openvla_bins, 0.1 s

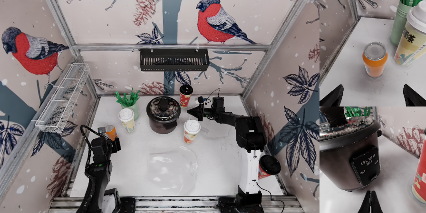R 189 34 1006, -94 -5 33, 29 -61 74, 0. L -282 182 854, -18 -32 93, 98 -15 14, 85. Camera 908, 0 -63 -77

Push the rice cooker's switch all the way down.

128 129 129 127 129 127 0 128 128 128 128 128 128 243
